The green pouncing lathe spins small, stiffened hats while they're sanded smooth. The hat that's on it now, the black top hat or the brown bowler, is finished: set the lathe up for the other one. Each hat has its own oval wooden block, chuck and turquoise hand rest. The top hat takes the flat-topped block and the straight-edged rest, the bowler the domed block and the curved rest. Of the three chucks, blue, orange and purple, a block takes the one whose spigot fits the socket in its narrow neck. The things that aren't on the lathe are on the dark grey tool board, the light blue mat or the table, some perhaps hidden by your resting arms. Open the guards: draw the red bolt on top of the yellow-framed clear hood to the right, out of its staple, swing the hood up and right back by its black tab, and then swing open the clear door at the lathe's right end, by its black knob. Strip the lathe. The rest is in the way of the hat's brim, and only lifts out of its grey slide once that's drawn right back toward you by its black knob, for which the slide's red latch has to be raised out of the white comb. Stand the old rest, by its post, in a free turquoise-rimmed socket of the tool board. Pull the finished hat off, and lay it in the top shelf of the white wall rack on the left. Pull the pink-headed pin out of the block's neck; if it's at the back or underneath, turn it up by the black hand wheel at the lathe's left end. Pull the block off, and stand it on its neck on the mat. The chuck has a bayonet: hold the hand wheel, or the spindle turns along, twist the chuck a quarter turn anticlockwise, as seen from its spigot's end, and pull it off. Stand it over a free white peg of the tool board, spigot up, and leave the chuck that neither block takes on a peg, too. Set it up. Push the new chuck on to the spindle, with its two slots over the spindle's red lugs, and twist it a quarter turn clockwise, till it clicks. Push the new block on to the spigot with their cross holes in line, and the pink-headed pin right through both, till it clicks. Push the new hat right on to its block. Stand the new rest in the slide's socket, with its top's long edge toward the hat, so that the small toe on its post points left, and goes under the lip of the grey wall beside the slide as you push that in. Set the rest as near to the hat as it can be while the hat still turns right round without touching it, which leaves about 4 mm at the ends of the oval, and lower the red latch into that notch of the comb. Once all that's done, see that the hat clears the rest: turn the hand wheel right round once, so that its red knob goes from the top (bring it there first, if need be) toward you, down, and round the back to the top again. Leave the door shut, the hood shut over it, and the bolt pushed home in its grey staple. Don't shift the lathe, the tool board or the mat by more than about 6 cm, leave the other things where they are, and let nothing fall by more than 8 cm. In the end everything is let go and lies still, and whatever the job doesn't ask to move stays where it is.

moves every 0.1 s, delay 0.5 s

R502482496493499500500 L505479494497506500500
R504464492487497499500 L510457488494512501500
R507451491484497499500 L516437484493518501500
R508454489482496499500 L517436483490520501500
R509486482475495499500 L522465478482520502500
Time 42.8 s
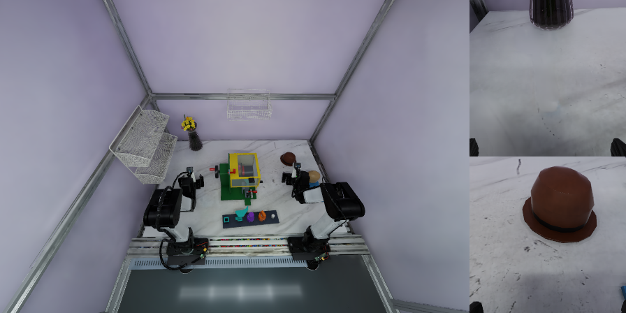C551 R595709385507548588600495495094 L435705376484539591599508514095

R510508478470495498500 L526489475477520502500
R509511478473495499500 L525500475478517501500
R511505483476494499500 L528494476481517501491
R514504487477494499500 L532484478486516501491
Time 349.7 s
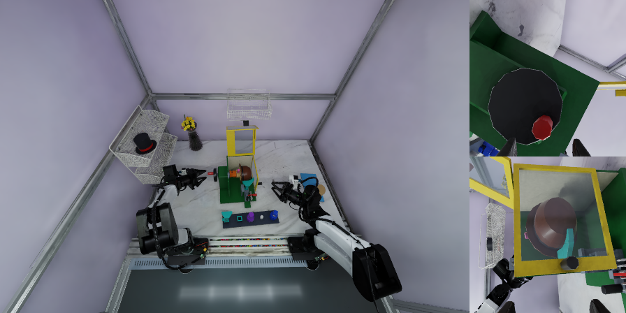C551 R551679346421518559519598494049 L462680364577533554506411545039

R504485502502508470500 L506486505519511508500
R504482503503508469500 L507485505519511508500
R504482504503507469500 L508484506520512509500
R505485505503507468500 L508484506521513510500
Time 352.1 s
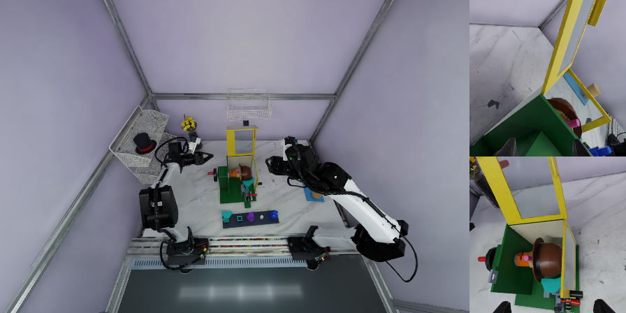C551 R542632350465560572592534516055 L471661383589523540545435438039

L513485512508507497500
L512486510507506498500
L513486512507506498500
L513489510506506498500
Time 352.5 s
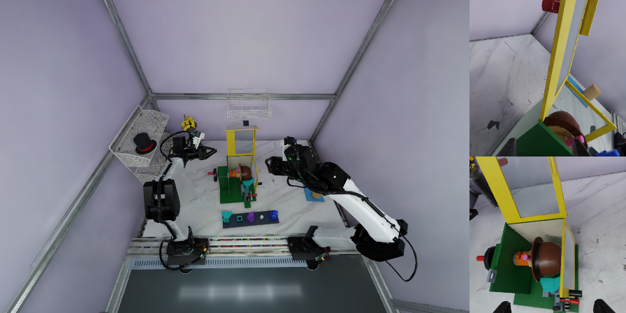C551 R542632350465560572593534516055 L477657391592518536540442428039

L511491508505506498500
L510491508505505498500
L509491507505505498500
L510491507505505498500
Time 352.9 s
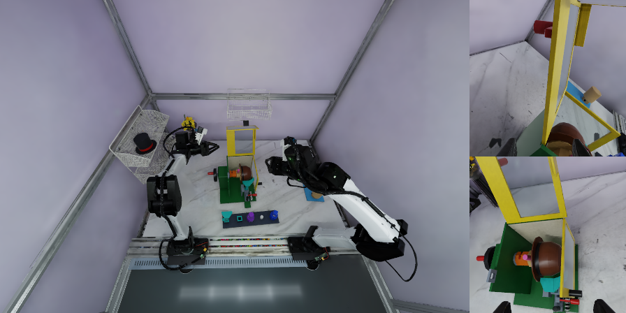C551 R542632350465560572593534516055 L479654394593515534536447424039

L509492506504505498500
L508493504503504499500
L506495502502504499500
L505495501502503499500
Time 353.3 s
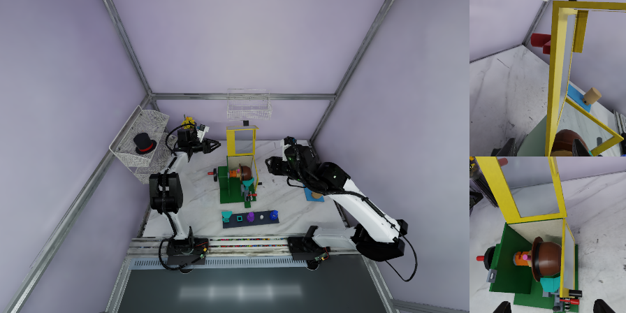C551 R542632350465560572593534516055 L481653397594514532534449421039

L505497500501503499500
L505499500501503499500
L504498500501503499500
L503498500
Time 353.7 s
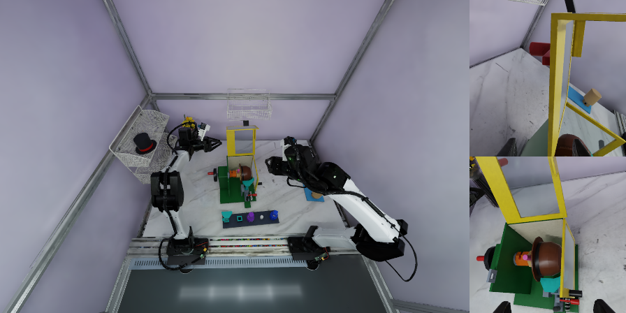C551 R542632350465560572593534516055 L482651399594512531533451419039

L501498500
hold
hold
hold
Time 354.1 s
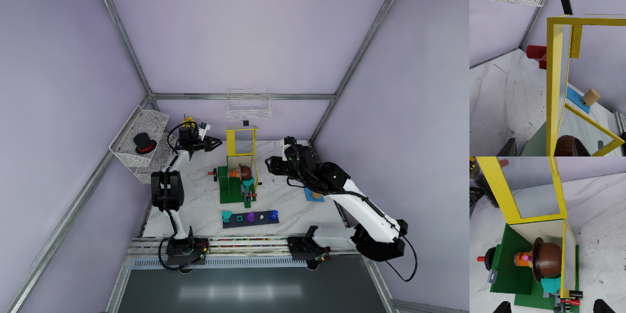C551 R542632350465560572592534516055 L483651399595512529531451419039

hold
L515501503500501499500
L529502505501502499500
L528502505
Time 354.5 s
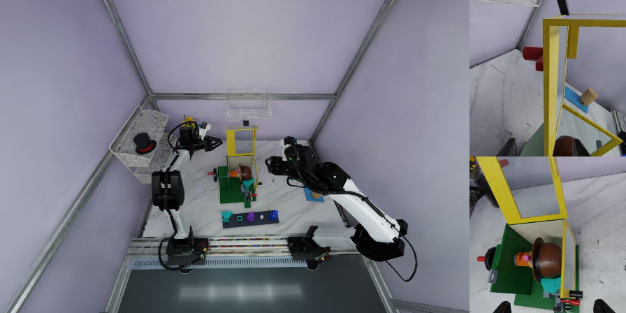C551 R542632350465560572592534516055 L484651398595511528530451418039

L526503508
L522502512500496500500
L513501513500495500500
L505501511500495500500
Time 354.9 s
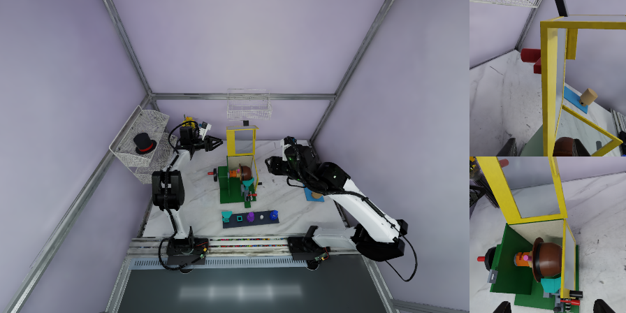C551 R542632350465560572592534516055 L487651398596510526527452417039

L500500507501496500477
L497499506502496501477
L497498501506496501487
L498496496511497501500
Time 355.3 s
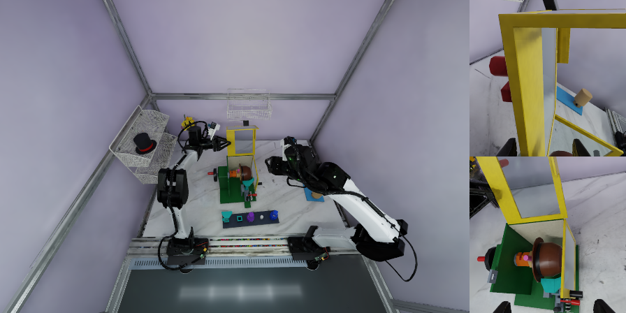C551 R542632350465560572592534517055 L497652399597509523524452416039

L498495491516497502500
L499492486519497502500
L499485483523498502500
L500479482525498502500
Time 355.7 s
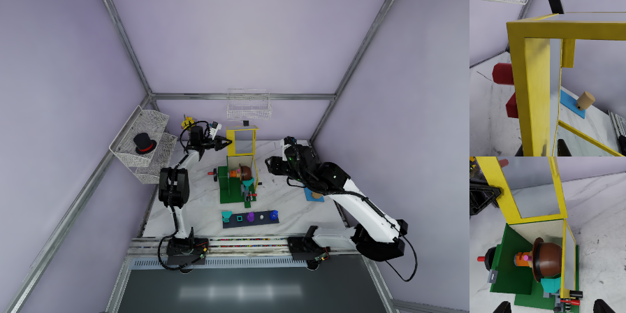C551 R542632350465560572592534517055 L497652400597509524525452416017

L500479480526499502500
L501479477527500501500
L502479475527501501500
L502480475527501501500
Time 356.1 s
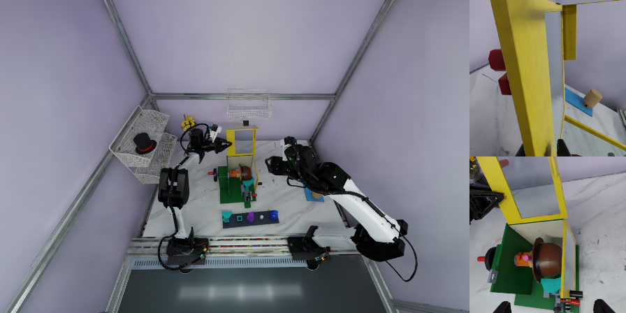C551 R542632350465559572592534517055 L497655399596508527528462412017

R492495512503502497500 L502481480521501501500
R485490524506503494500 L502483485515501501500
R479487533508504492500 L501484488510501501500
R477487539510505490500 L501485489508501501500
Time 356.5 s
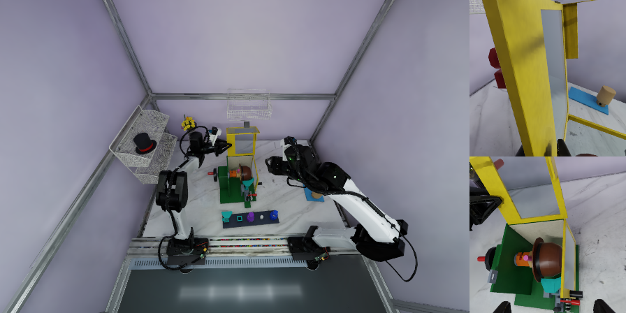C551 R542632350465559572592534517055 L497653395595504530530480407017

R479485539511506489500 L501485489507501500500
R481483538512506490500 L501485489506501500500
R481481538512506489500 L501487490505501500500
R482483538512506489500 L502491492504501500500
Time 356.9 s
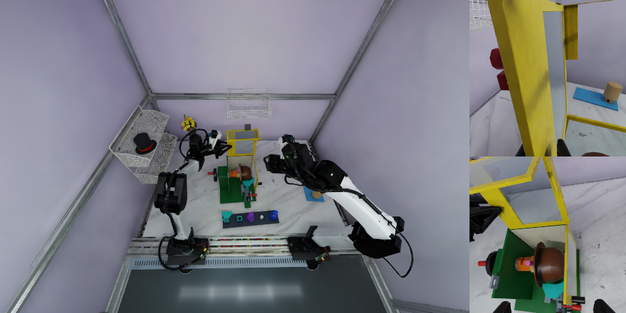C551 R538630355468558575594531516055 L497652393595502530530491405017

R482484536511505489500 L501498496
R488491526508504490500 L500505500
R491493522507504491500 L499508503
R492493519506504492500 L499508503497500500500
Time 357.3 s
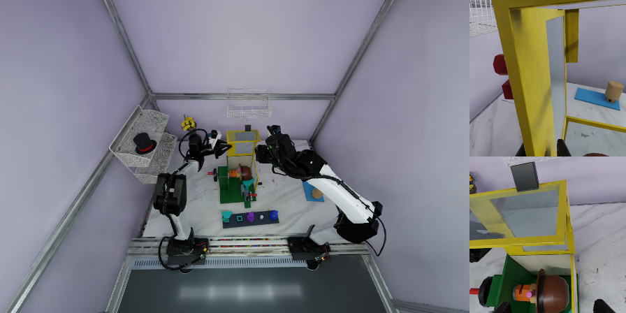C551 R531626366476553581597521515055 L497649391595500530530496405017

R491493520506503493500 L499508503497500500500
R491497518505503493500 L499507503497499500500
R493500515503502493500 L499507503497499500500
R494500514503502494500 L499507503497499500500
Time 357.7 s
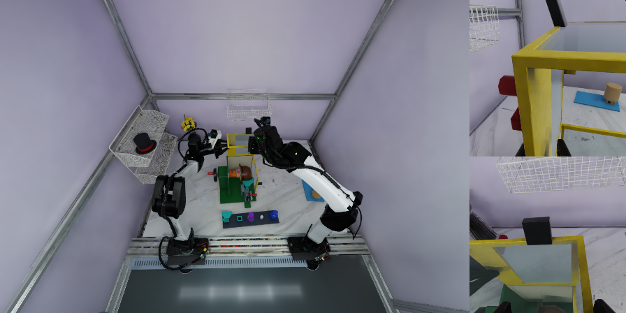C551 R525622375483547587598512513055 L498646390596499528528500404017

R494500512503502495500 L499505504
R495501512502502495500 L499504504
R494501512502502495500 L499504503
R494502511502502495500 L499503503
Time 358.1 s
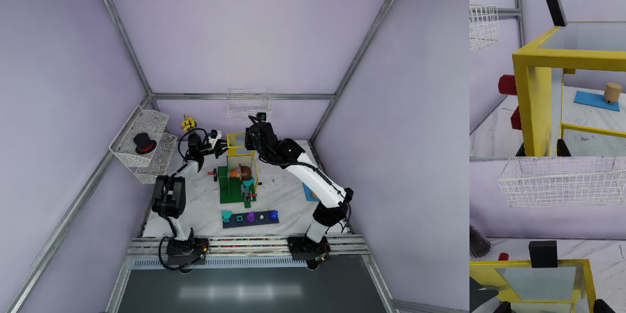C551 R523619380487543589599508511055 L498647389596499528528499404017

R496505508501502495500 L500501502
R497506506500502496500
R498505505500501497500
R498505505499501497500
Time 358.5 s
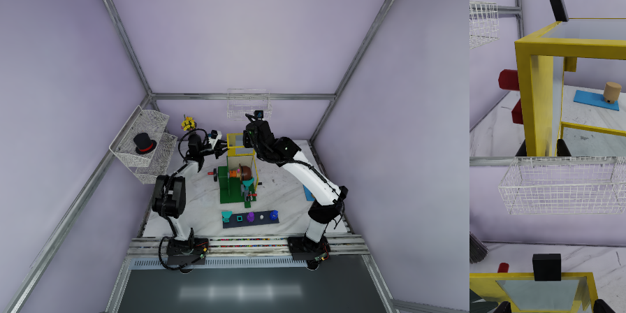C551 R521617382488540591599506510055 L498648390596500528528498404017

R498507504499501497500
R499507504499501497500
R499509503499501496500
R499508503499500497500
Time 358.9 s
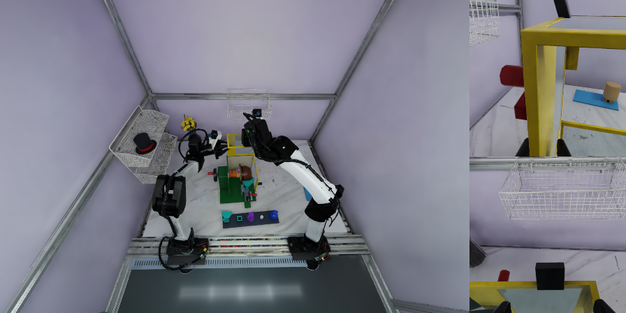C551 R520617383489539591599504510055 L498648390596500528528498404017

R500507502
R500505501
R500503501
hold
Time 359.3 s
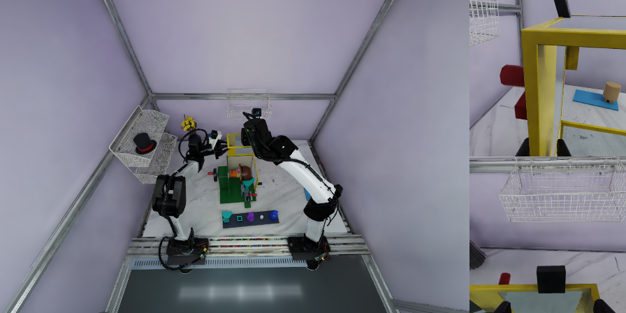C551 R520617384490539592600504509055 L498648390596500528528497404017

hold
R500505509502500501500
R499510519505500501500
R499510526506500502500
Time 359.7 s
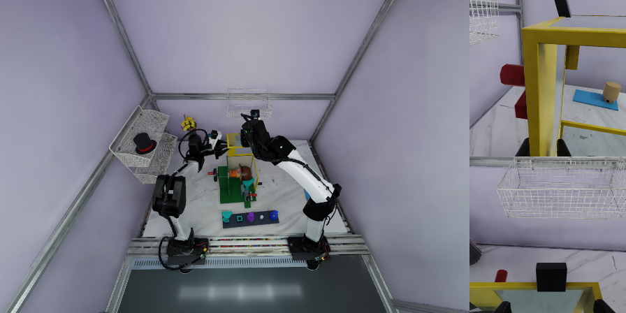C551 R520619384491540591600501509055 L498648390596500528528497404017

R500498530507500504500
R500489523506499505500
R497492519504498504500
R493495512502497503500
R493494507502497503500
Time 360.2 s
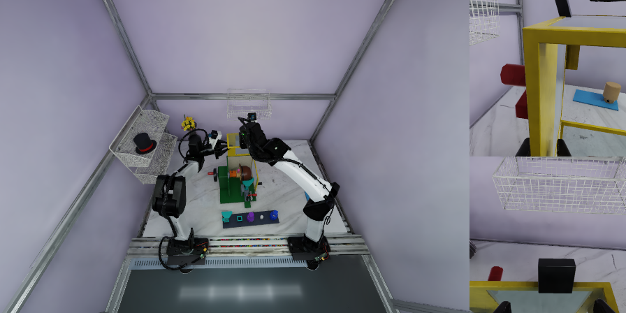C551 R519627389493541591600497508055 L498648390596500529529497404017

R495491503502498504500
R497491502502498504500
R497491502502499503500
R498491502502499503500
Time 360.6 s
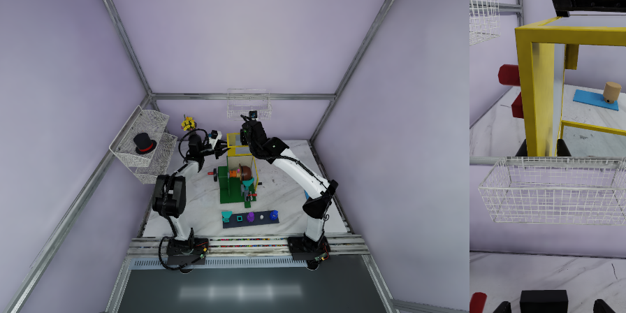C551 R520626395494537593600499507055 L498648390596500529529497404017

R499492502502499503467
R499496501501499502467
R500498501501499501483
R499498500500499501493
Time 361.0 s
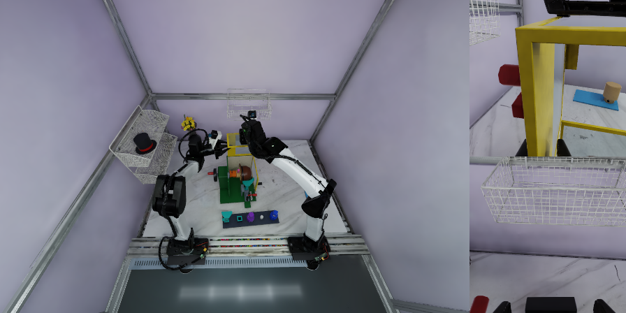C551 R519626396492537593600499509055 L498648390596500529529497404017

R499498500500500501493
R500498500501500501493
R500498500
hold
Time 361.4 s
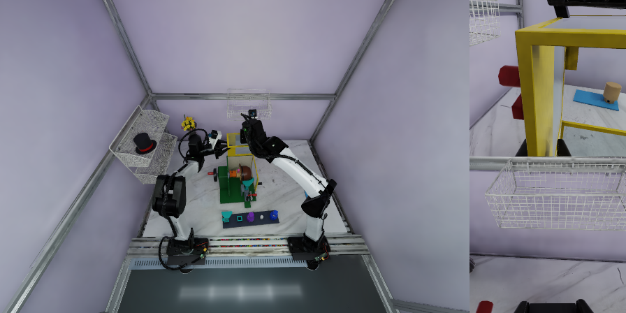C551 R519625396491536593600501509030 L498648390596500529529497404017

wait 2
L496500499500500500523
L491500497500500500523
L479500491499500501513
L467501484499499502500
L467500481
R501500484 L480497472498498506500
R502502469 L494495467497497509500
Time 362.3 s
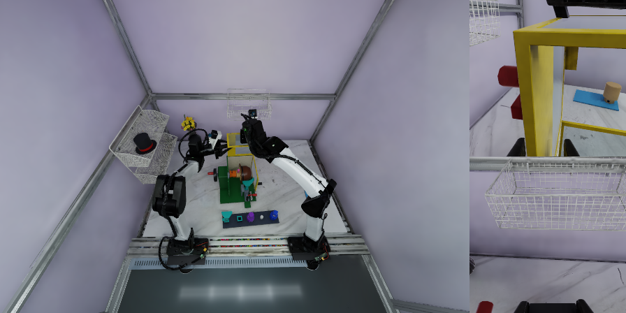C551 R519625396491535593600501509030 L498648390596500529529497404039

R505503460 L500498465496496511500
R506508452497500500490 L500504465494494512500
R507512448496500499490 L501513467491492513500
R507514449495500500490 L500517469489491513500
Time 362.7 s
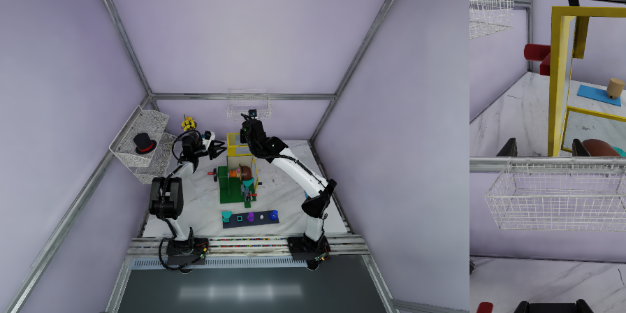C551 R519625396491534594600501509030 L487649389594503534534495406039

R507520449495500499490 L499516469489491513500
R506524449495500499490 L499515469490490514500
R506527451495500499490 L498514470491491513500
R506531455494500499490 L498514469491490514500
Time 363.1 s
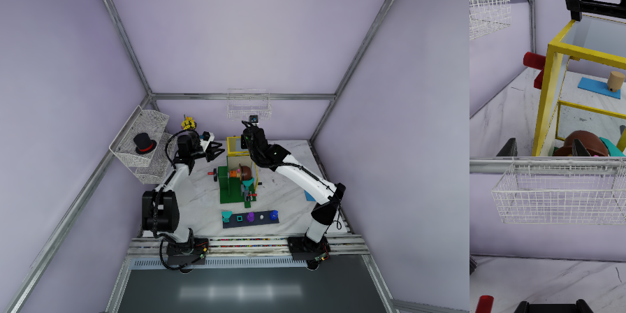C551 R520625386492531595600501509030 L487645381591513539540496408039

R505534457494500499490 L496514469490490514500
R505536459494500499490 L496514470490490514500
R505541461495500499490 L495512470491490514500
R505544464495500499490 L495509470492489514500
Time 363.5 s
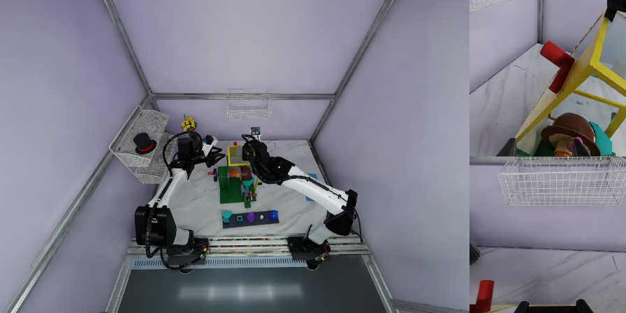C551 R521630372492530595600501508030 L488647373585527546549494413039

R504545468495500499490 L495504472493490513500
R504547473495500499490 L494501471493489513500
R503550475495500499490 L492501470492487513500
R503547479494500499490 L492502473493488512500
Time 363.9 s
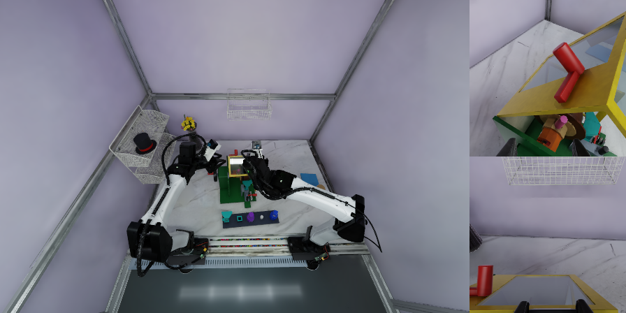C551 R522637361492530595600501509030 L488650365576542550558493419039

R502544484494500499490 L490503470492486513500
R502540488494500499490 L489503470492485514500
R502534491494500499490 L490503475493487512500
R501534493494500499490 L488501484496490507500
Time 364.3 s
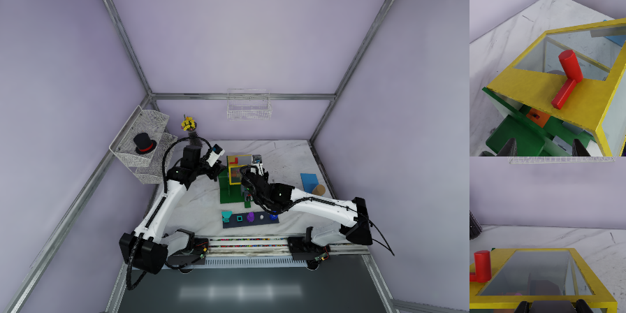C551 R522648352492529595600501509030 L488651356565556552565496424039

R500533493494499499490 L487501493498492504500
R500535493494499499490 L490500496499495502500
R500530494494499499490 L494497496
R500528496494500500490 L496495497
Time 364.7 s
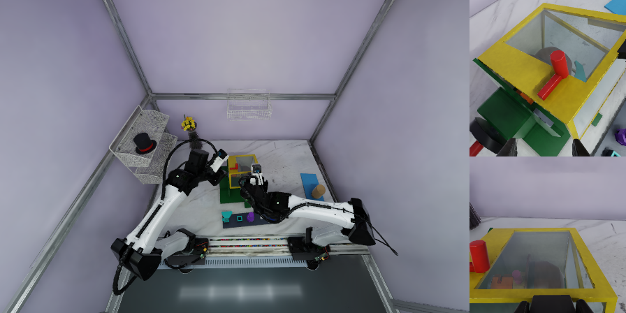C551 R523656349492530595600501509030 L489651347552567552571500430039

R500528496494500500490 L497495497
R500530496494500500490 L498494497
R500530496494500500490 L499495498
R500530497494500500490 L500498499
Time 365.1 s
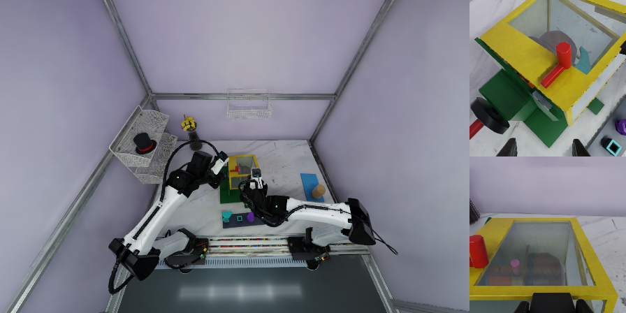C551 R523660347491529595600501509030 L487653346546571553575501433039

R500529497494499500490
R500526498494499499490
R500523498493499499490
R500520499493500499490
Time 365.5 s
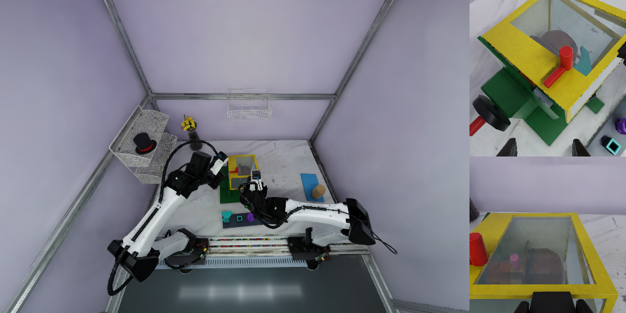C551 R523663347491529595600501509030 L486652345546570554575501434039

R500519499493500499490
R500519499494500500527
R500518499494500500527
R501515499495500498517
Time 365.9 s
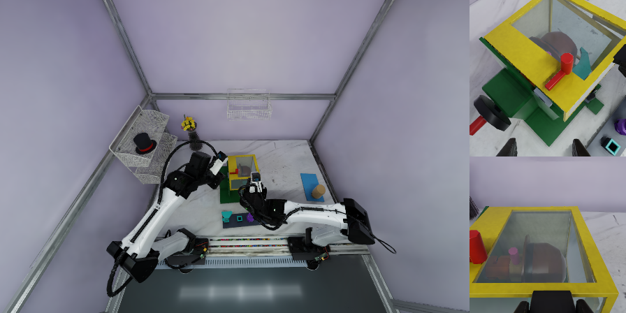C551 R523665346491529595600501509030 L486651345546570554575501434039

R504512499497501495500
R506507499499501494500
R505503499500501495500
R504500500501501496500
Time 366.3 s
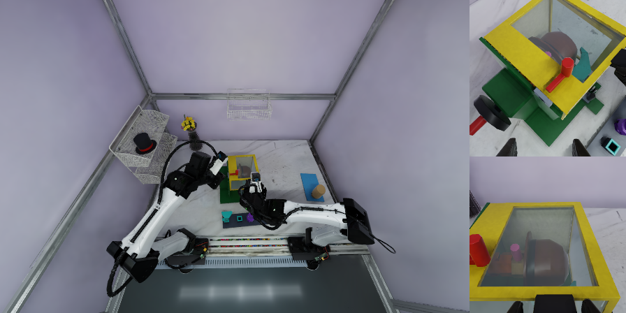C551 R522667346489532594599505510055 L486651345546570554575501434039

R503498500501501497500
R502497501
R501497501
R501496501
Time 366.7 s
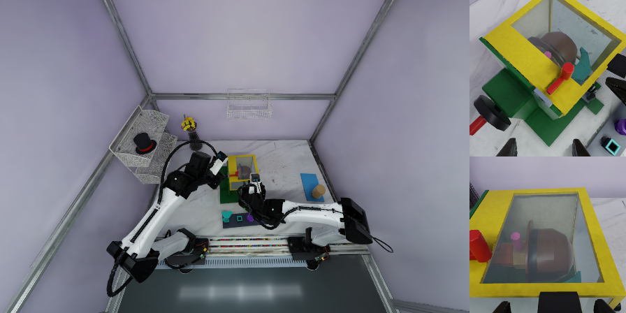C551 R522670346489535593599504510055 L486651345546570554575501434039

R500496501
R500497501
R499497500
R499497500
